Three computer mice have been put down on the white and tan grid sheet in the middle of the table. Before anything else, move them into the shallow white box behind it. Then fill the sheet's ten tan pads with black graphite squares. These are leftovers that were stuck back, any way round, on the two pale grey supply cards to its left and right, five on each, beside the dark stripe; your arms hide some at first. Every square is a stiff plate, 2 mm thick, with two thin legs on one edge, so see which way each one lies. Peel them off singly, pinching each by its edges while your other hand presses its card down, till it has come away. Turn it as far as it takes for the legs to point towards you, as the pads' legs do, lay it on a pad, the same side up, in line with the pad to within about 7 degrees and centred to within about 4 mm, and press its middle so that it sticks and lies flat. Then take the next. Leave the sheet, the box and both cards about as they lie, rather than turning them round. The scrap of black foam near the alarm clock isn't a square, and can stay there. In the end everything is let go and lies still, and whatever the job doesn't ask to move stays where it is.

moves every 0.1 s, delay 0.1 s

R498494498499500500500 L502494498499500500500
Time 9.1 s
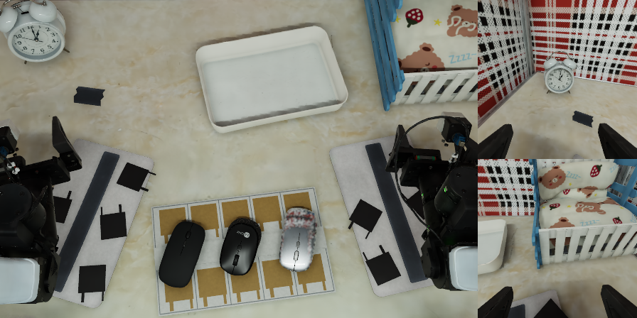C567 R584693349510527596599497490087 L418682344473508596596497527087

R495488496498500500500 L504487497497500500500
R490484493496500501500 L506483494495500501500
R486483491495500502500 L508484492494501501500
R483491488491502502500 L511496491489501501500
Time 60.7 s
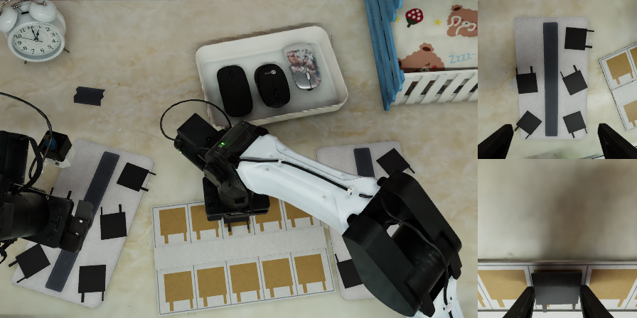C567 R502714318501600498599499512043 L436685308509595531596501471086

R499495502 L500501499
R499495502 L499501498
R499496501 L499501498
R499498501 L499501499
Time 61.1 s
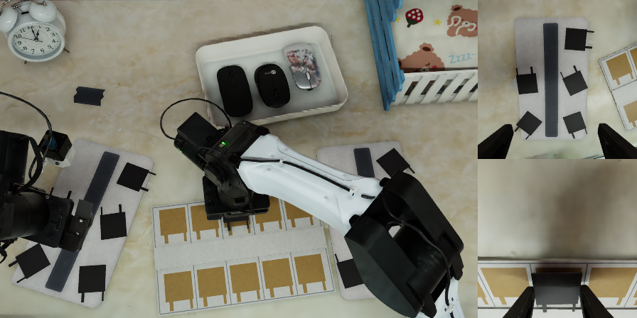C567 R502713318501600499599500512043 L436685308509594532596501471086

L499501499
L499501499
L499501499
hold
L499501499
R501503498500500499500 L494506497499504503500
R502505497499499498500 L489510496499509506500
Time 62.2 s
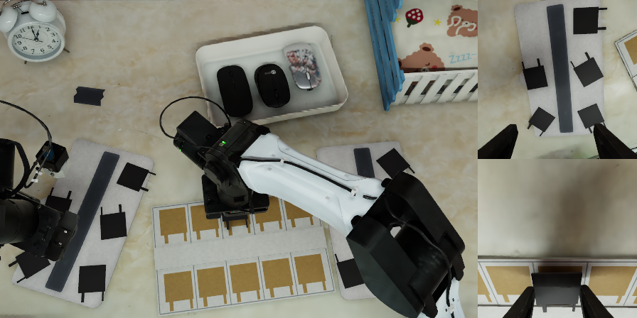C567 R501712318500600499599500512043 L428691305504596527591508459075

R505515495497500496500 L464535491496539519489
R505515495497500496500 L467530493496538517493
R505515495497500496500 L475522496498532514494
R505515495497500496500 L480518498498527511500
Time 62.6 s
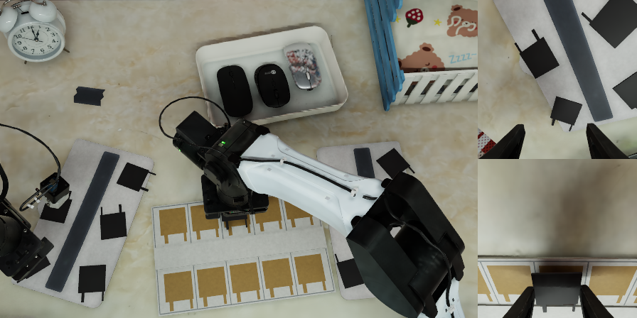C567 R501712318500600499599500512043 L415702301495598521568518429061

R505515495497500496500 L489512499499518507500
R505514496497500496500 L494508499499511504500
R504512496498500496500 L499505499500506502500
R503507497 L500505498499504501500
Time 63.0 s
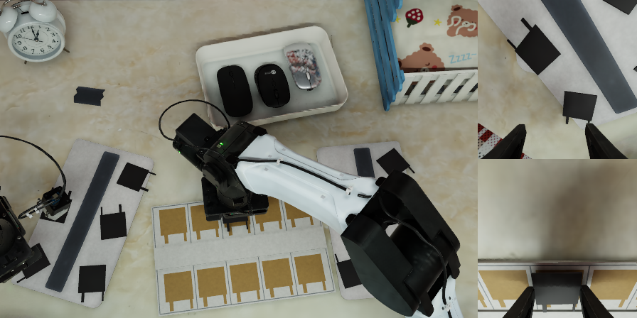C567 R502715318502600497599498512043 L412703302492597521557522421060

R503502498 L501506496
R503500499 L501506496
R503500499 L501505496
R503500499 L501503498
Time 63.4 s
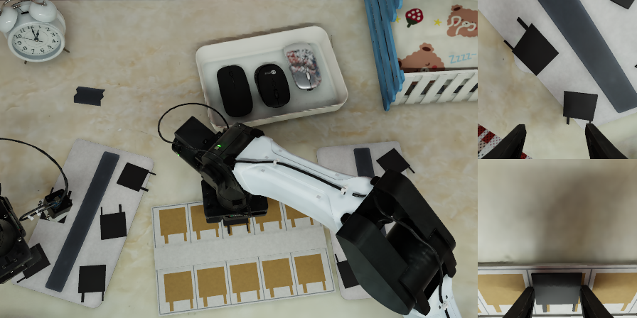C567 R502716317503600497599497512043 L412704301492598521554522419060

R502500499
R502500499
R502500499
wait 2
R501500500500500500514
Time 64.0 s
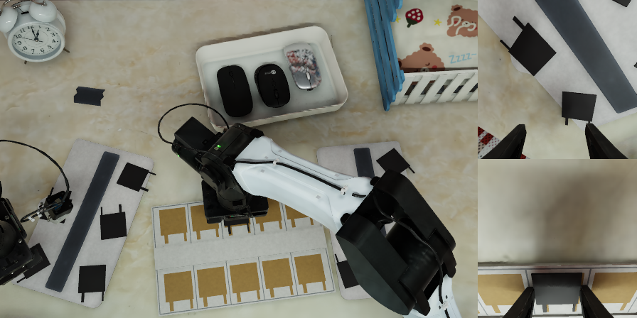C567 R502716317504600497599497512043 L412705301492598520554522419060

R501500500500500500508
hold
hold
hold
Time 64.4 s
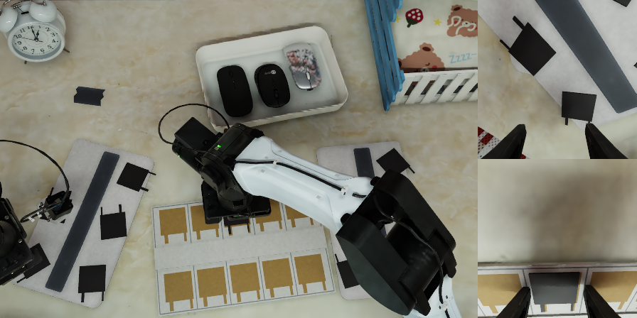C567 R503716317505600497599496512052 L412705301492598520554522419060

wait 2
R497487502502500504500
R494473504504500507500
R493466505505500508500
R491460508507500509500
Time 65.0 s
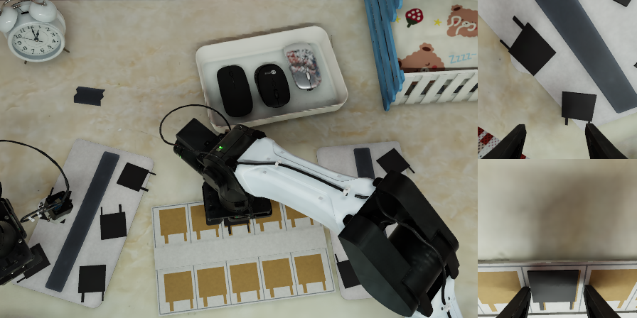C567 R503714317503600498599497512051 L412705301492598520554522419060

R492466508506500508500
R493475506505500506500
R495493504501500502460
R496505502499500499460
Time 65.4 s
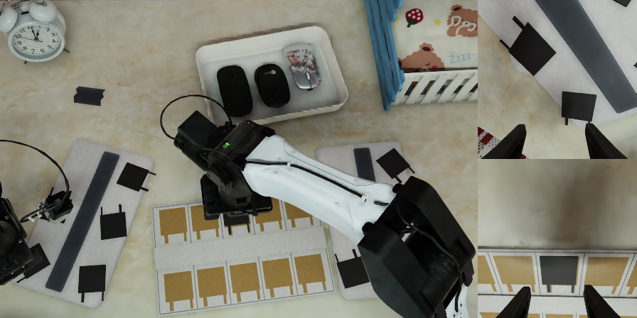C567 R502709317499600501599501512032 L412705301492598520554522419060

R497508502499500499468
R497511502498500498488
R497511502
R497510502498500499500
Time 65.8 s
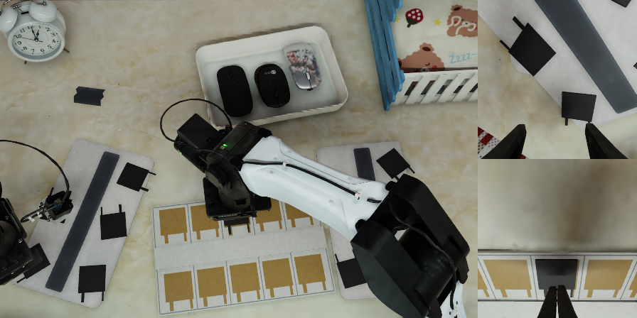C567 R503713317502600499599498512000 L412705301492598520554521419060

R497510502499500499500
R497513502498500498500
R497514502
R497514502
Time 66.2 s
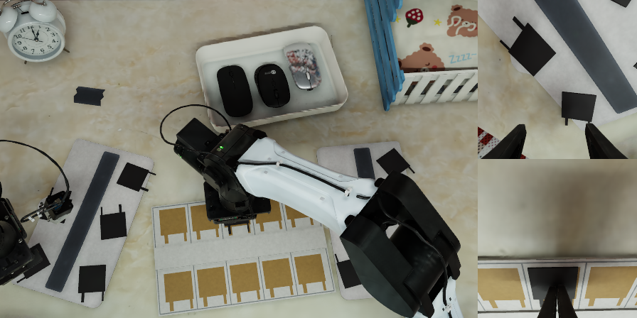C567 R503716316504600497599496512000 L412705301492598520554521419060

R497513503
R497514502
R497514502499500499500 L500502499499499499500
R498514501 L500504498
R496500503501500501500 L501508496496499498500
R493486506503500503500 L502510496495499498500
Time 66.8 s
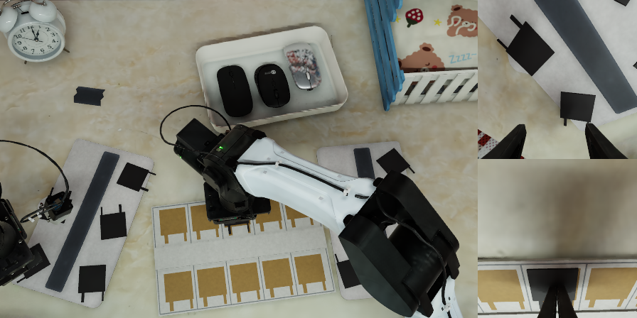C567 R503716316504600497599496512000 L412706301493598519555520419060

R491473507505500506500 L502512495494500498500
R488461510508500509500 L502512495494500498500
R482458511508497511500 L502512495494500498500
R476458511509493513500 L502511496493500498500
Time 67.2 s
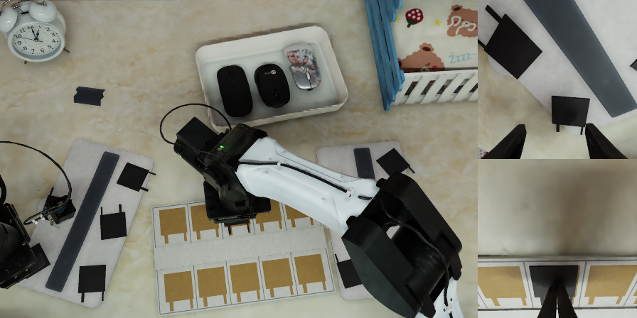C567 R503713316502600498599498512000 L413710299495599512555513418060

R460466513510484517500 L501510496494500498500
R446473514512476521500 L501509496495500498500
R427475518518467527500 L501506497496500499500
R413475522522461531500 L501505498497500499500
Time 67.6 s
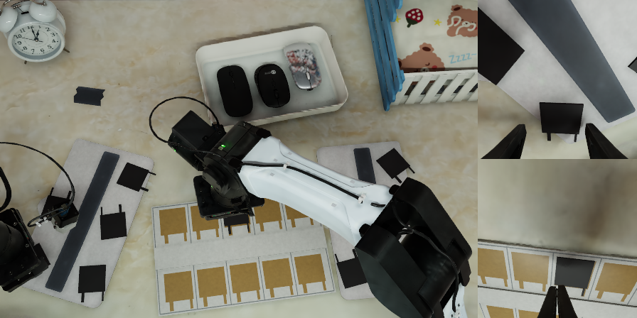C567 R496709318491600503597508525000 L413713297498600505556505417060

R405476525528458533500 L501504498497500499500
R402478526531457533500 L501504498497500499500
R402481526535459532500 L501504498
R402480526538460531500 L501503499498500499500
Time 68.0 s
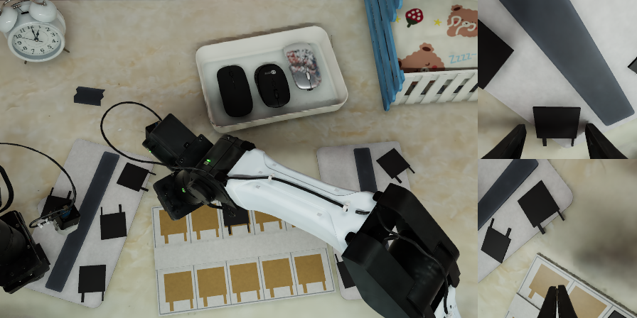C567 R471708322459590514572523565000 L414715296499600501556501417059

R404476526540464530500 L501502499
R406471526542467531500 L501502499
R423478522536475527500 L500502499499500500500
R440487518530481523500 L500502499
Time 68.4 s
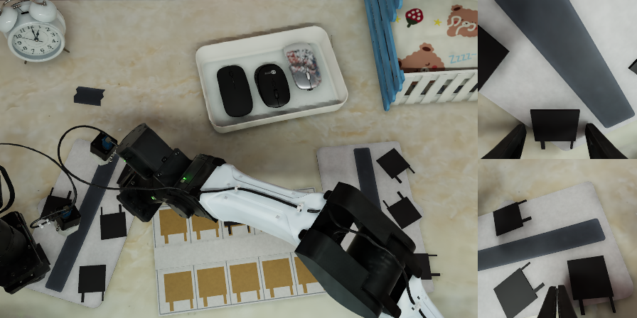C567 R451711327438576521546514588000 L414716296499600500556500417059

R459493513521488517500 L501502499
R470494511515492514500 L501502498
R477486509511495512500 L501502498
R481485506508496509500 L501502498
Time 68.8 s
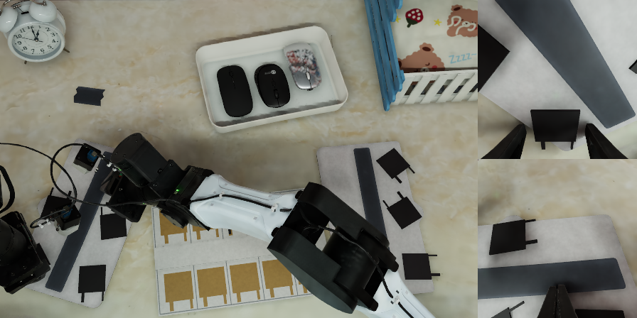C567 R443716330429566525536504593000 L414716296499600500556501417059

R484486504506496507500 L501502498
R485487504505497507500 L501502498
R486487504505497507500 L500502498
R486487503505497507500 L500502498
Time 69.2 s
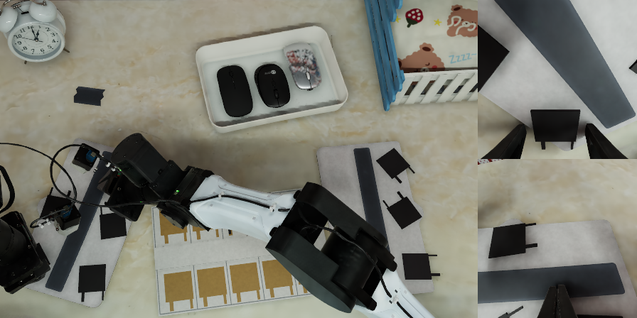C567 R441715330427563525535502594000 L414716296499600500556501417059

R488487503504497506500 L500502498
R490488502503498504500 L501502498
R493490501502499503500 L501502498
R496494501 L500502498
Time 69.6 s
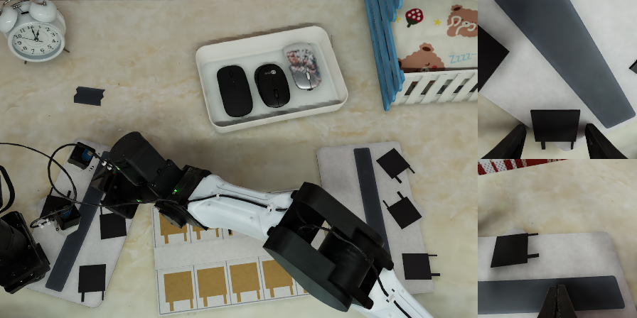C567 R438712331423559526532501595000 L414716296499600500556501417059

L500502498
L500502498
R501501500 L501502498
R502502500 L501502498
R502501500 L501502498
R502502500 L500502498
R501501500 L500502498
L500502498
L501502498
L501502498
R501510500 L501503498498500500500
R501518500 L500504498
R505526498 L500504497
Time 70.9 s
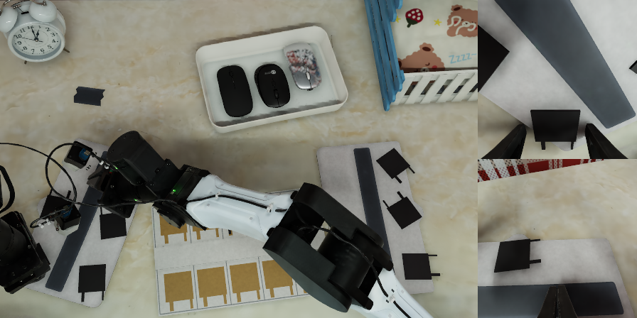C567 R438712331423558526532500595000 L414716296499600500556501417059

R508531496 L500504497
R508524496 L500504497
R508521497 L500504497
R508521497498500497500 L500504497
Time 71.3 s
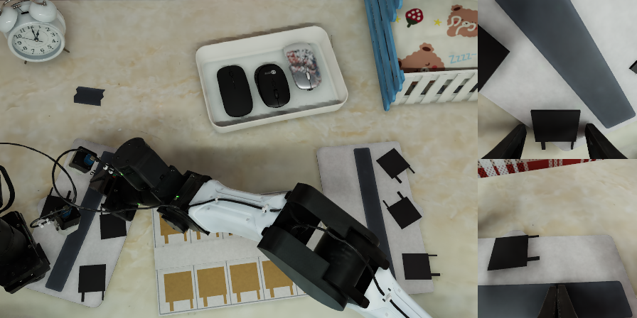C567 R438715331421555527532500595000 L414716296499600500556501417059

R508521497498500496500 L500504497
R508521497497500496500 L500504497498500500477
R508520497497500495500 L500504497498500500477
R508520497497501495500 L501504496497501499488
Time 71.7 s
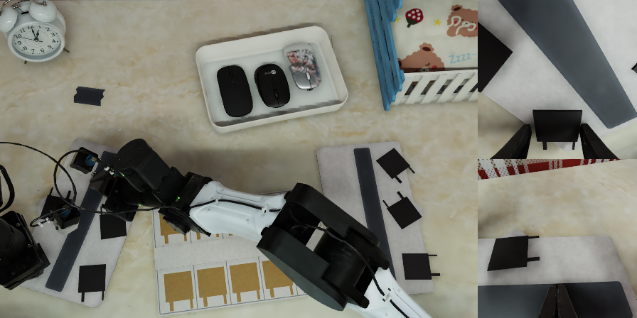C567 R438715331420554527532499595000 L414716296499600500556501417046

R508520497497501495500 L501504496497501499494
R508519496497500495500 L501504496498501499494
R508519497497500494500 L501504496498501500494
R508519497496500494500 L501504496498501500504
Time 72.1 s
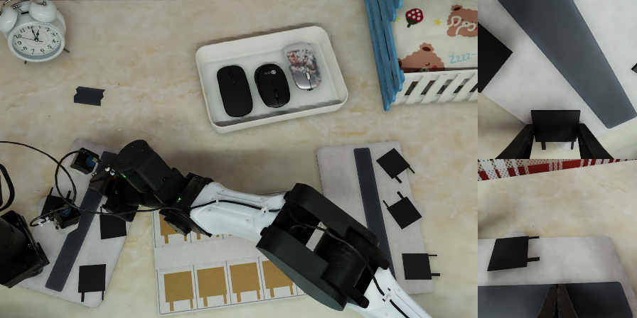C567 R438715331420553527532499595000 L414716296499600500556500417043

R507517497497500495500 L501504496
R506517496497500495500 L500500498500501500500
R506517496497500495500 L500497500502501501500
R506517497497500495500 L499493503504501502500
R507517497497501495500 L499489505507501502500
R507517497497501495500 L497485507509500503500
R507517497497501495500 L496481510510500503500
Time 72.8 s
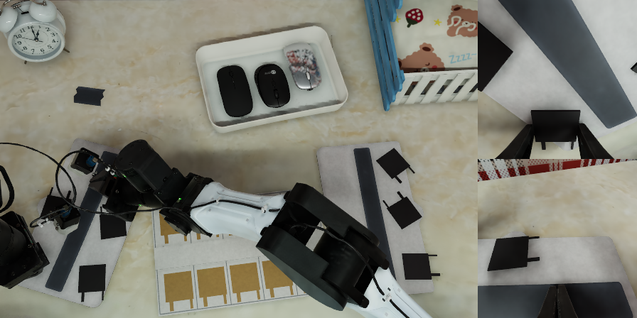C567 R438715331420553527532499595000 L414715296498600502556503417043

R507517497497501495500 L497478509508501503500
R507517497497501495500 L498477506506501502500
R501506500498501496500 L499478505504501501500
R496496504499501498500 L498478506503501501500
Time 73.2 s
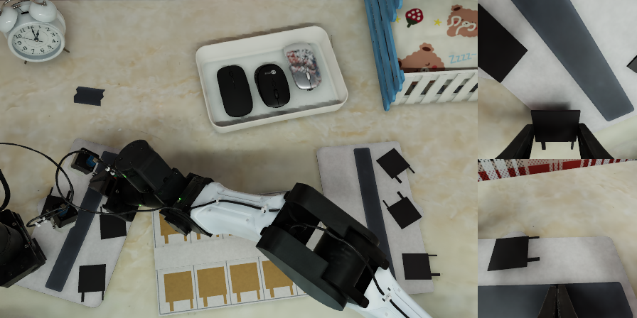C567 R438715331420553527532499595000 L413711297497600507556508418043

R496489504 L498479507503501501500
R497483503 L499479506503501501500
R501466500499501497500 L499480505503501501500
R502447500498501497500 L499479505504501501500
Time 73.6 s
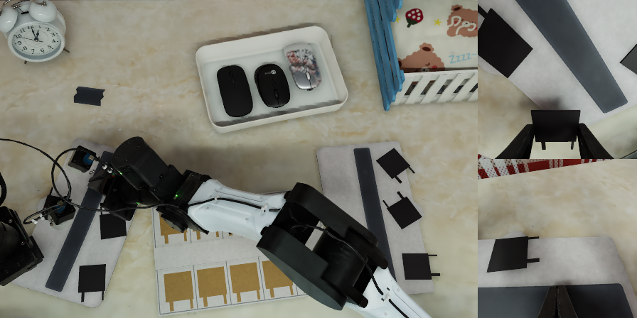C567 R437715331421556526531500595000 L413709297497600507556508418043

R509425496498501496500 L503481505504499501500
R514404493500501498500 L507483504504497501500
R527402486502502499500 L514485503503493500500
R535401482504502502500 L520486502503489499500
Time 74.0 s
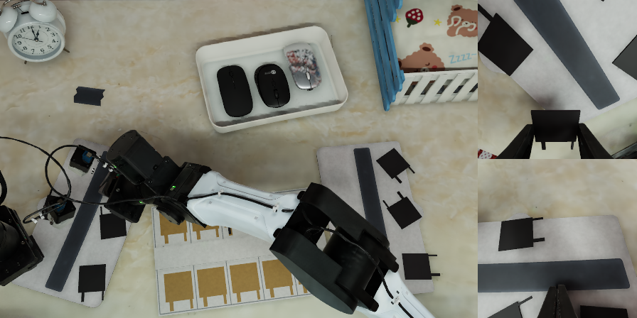C567 R444713327432570520532504594000 L415707297497600507558508419043

R545416476505503502500 L526488500503485499500
R548431474505503501500 L529489498503481498500
R551447475505504499514 L530491495502479498500
R552454477505504499505 L530494492500478498500
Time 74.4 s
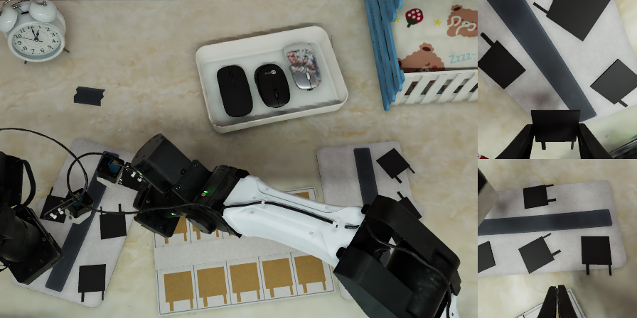C567 R464704316443580517535505593001 L424705297498600508565507425043

R554459493504505500505 L529496492500477498500
R556463510504506501500 L528496493500477499500
R556464528504508502510 L527495494501477499500
R559467539504509502508 L527494495501477499500
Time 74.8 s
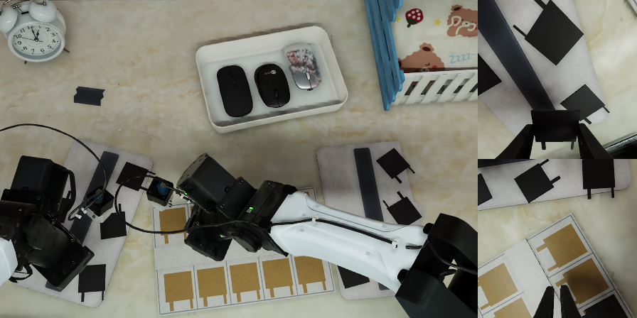C567 R491708310459590514543506590009 L437705294500600506579504438043

R557467539504507502511 L527494495501476499500
R554467537504505502507 L528494495501476499500
R554466536505504501511 L529494496501476499500
R555467536505504500508 L531493498502475498500
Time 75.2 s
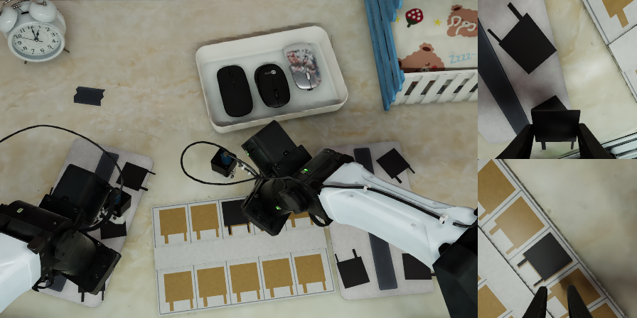C567 R513710319470595511554507584020 L446706291500600504587501451043

R557467536506504499511 L533491501502474498500
R558467537506504498507 L536489504503474497500
R558466541508504497511 L539489505504474497500
R558465545509504496507 L540490504504474496500
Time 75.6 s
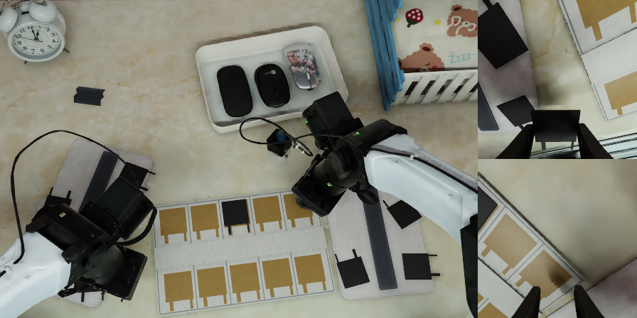C567 R539711326481598504564509577036 L458706287500600501596500472043

R561469548510504494511 L542490503503473496500
R564475547509504492507 L544490504503472495500
R565479544508504490510 L545492504503473495500
R564478544509504489507 L544495503503473495500
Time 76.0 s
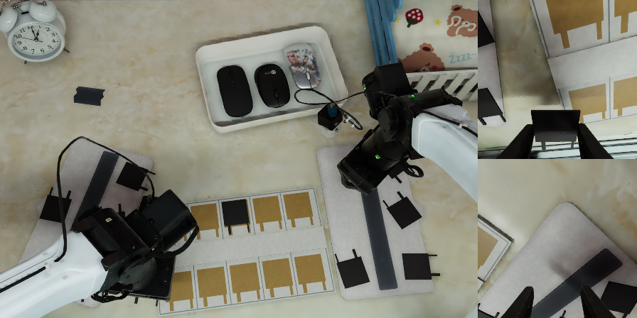C567 R561710335490599502571506570048 L470707285500600500600500493043

R556476543510503490508 L534503504503478496500
R549475541511502491505 L526509506503483496500
R538475536511501492505 L516509508504489496500
R530475533512501493500 L511508508504494496500
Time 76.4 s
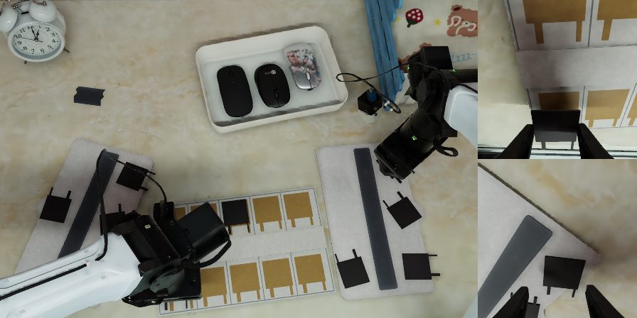C567 R577711341498600500575501566056 L478710285501600499600499510043

R518473528512500495500 L506503506504497497500
R509473526513499497500 L505500505503499498500
R504472526513498498500 L504497504503500499500
R502472526513499499500 L503496504
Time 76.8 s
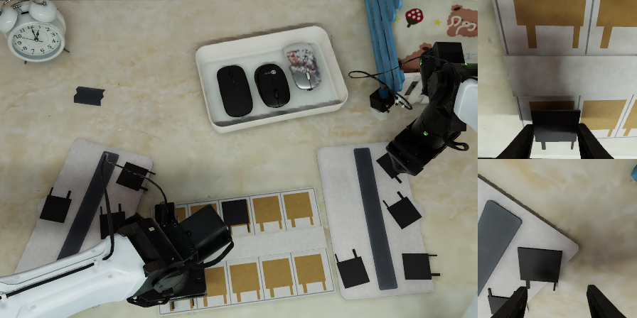C567 R582712342502600499575499566058 L479712285504600501599496514043

R502472526514499499500 L502496503
R502472526514499499500 L502496503
R502475523513499499500 L502496503
R501477519511500500500 L501496504
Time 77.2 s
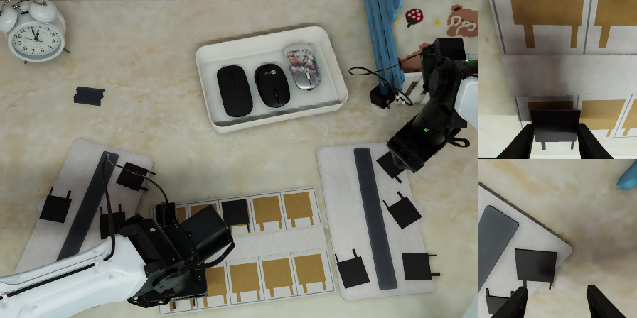C567 R582710345503600502575497566058 L480712285504600501599496513043

R501482513508500500500 L501496504
R501489507505500500500 L501496504
R500497502 L502496503
L502497502
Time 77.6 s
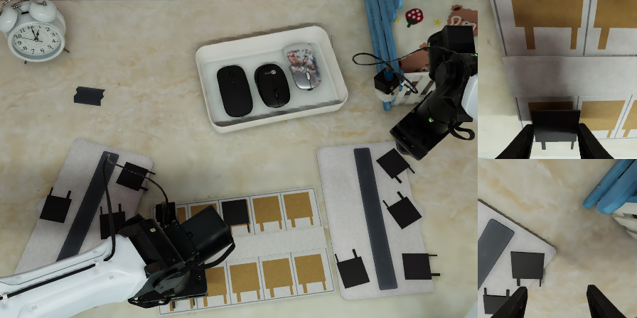C567 R583705349503599511575491566058 L480712286503600502599497513043

R500502498 L501497501
R500502497
R500502497
R500502498
R500502498
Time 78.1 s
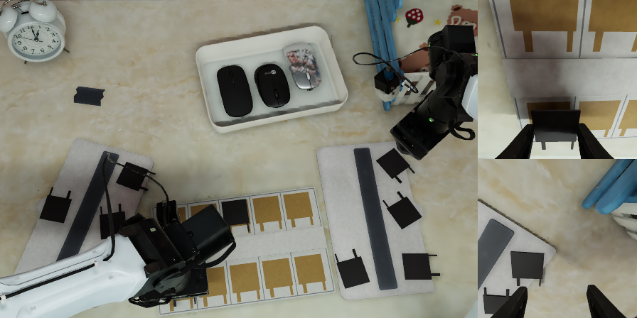C567 R583705349503599511575491566058 L480712286504600503599496513043

R500502498
R500502499
R500502499
R500502499
R500502499 L498503500499500501500
R500502499 L496506500498500502500
R500502499 L495509499497500504500
R500502499 L495512498496500505500
R500502499 L494514497496500505500
L494513497496500505500
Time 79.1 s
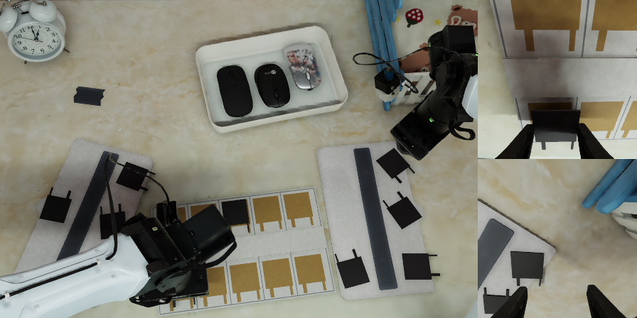C567 R583705349503599511575491566058 L480713286502600501599498513043

L495510498497500503500
L496508498498500503500
L496507498498500502500
L496507498
